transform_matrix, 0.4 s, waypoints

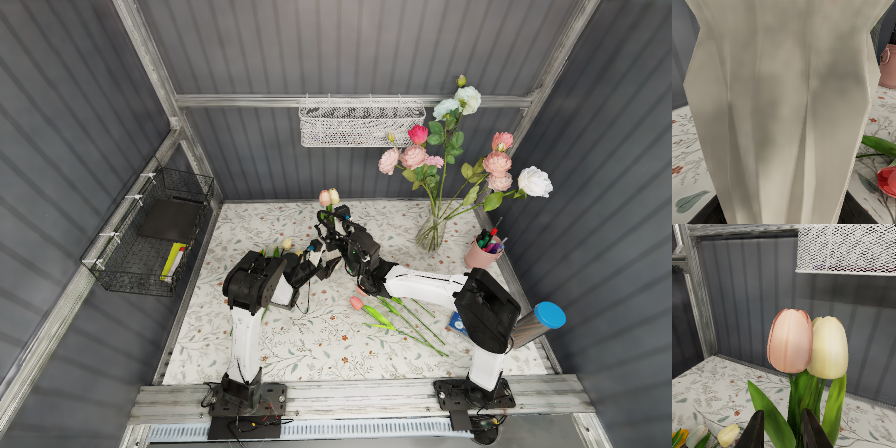R 417 77 278, 91 40 1, 40 -91 0, 23. L 424 75 80, 64 -77 -10, -77 -64 2, 61. Camera -110 74 887, 64 -1 -77, -2 -100 0
right matrix: -0.005 0.404 0.915 0.417 -0.001 -0.915 0.404 0.077 1.000 0.001 0.005 0.278; gripper: 0.023
left matrix: 0.075 -0.769 0.635 0.424 -0.063 -0.640 -0.766 0.075 0.995 0.017 -0.096 0.080; gripper: 0.061

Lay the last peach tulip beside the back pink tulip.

right matrix: 0.044 0.437 0.898 0.459 -0.037 -0.898 0.439 0.099 0.998 -0.052 -0.023 0.271; gripper: 0.022
left matrix: 0.075 -0.769 0.635 0.424 -0.063 -0.639 -0.766 0.075 0.995 0.017 -0.097 0.080; gripper: 0.055
